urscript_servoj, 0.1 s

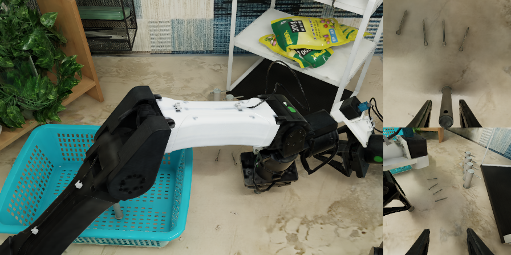R joints -22 85 36 -21 -64 -69, 291 -256 100, 45 79 -42, 86 -50 -1, 49. L joints -68 138 120 -66 -21 -74, 243 -125 49, 34 5 -94, 13 -99 -1, 37. Camera -244 0 713, 69 2 -72, 2 -100 -2
servoj([-0.3775, 1.4750, 0.6307, -0.3752, -1.1164, -1.1976]) # right
rq_move(120) # right
servoj([-1.1796, 2.4076, 2.0892, -1.1538, -0.3615, -1.2860]) # left
rq_move(153) # left

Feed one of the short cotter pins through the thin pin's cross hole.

servoj([-1.1757, 2.4118, 2.1579, -1.2259, -0.3575, -1.2918]) # left
rq_move(152) # left
